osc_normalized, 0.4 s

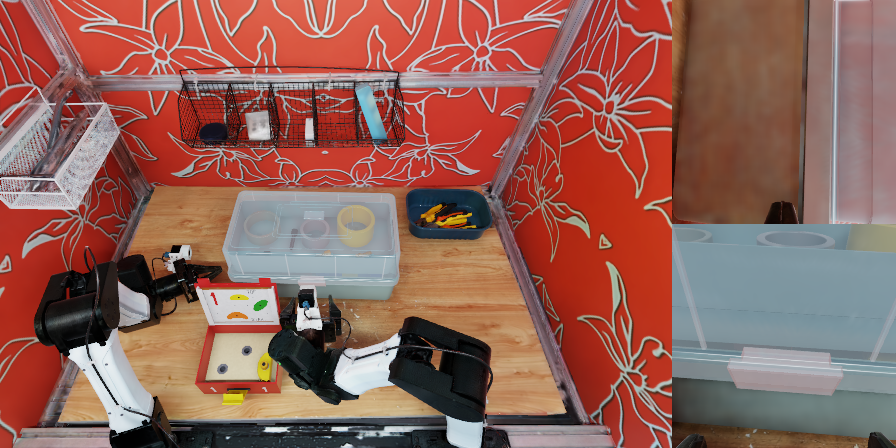R 279 5 114, 98 2 -21, 2 -100 4, 77. L 383 254 87, 47 -88 -9, 4 -8 100, 0. Camera -132 -56 877, 64 1 -76, 0 -100 -1

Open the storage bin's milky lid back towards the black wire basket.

[-0.032, -0.020, 0.171, -0.153, 0.178, 0.376, -0.50, 0.010, -0.183, -0.008, -0.001, -0.008, -0.018, 0.99]
